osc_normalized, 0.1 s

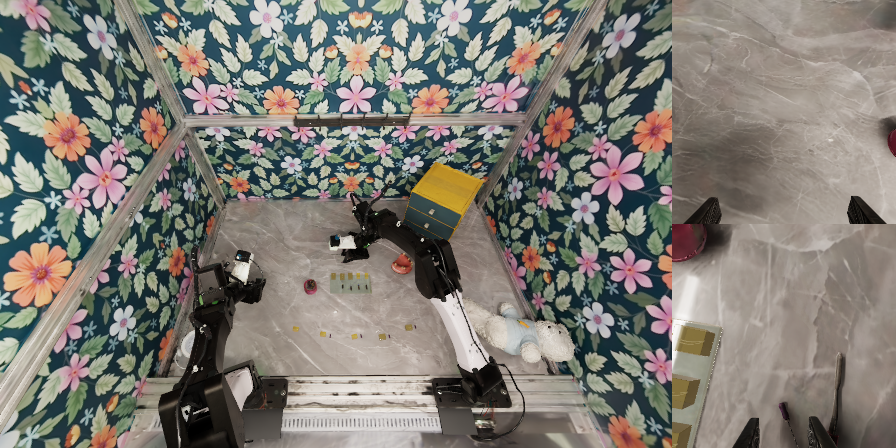R 429 33 35, -10 55 -83, 98 18 0, 27. L 295 329 125, 73 -20 -66, -26 -97 1, 70. Camera -113 62 906, 63 0 -78, 0 -100 -1

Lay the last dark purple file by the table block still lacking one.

[-0.001, 0.000, -0.029, 0.000, 0.014, -0.023, 0.58, 0.000, 0.000, 0.000, 0.000, 0.000, 0.000, -0.53]
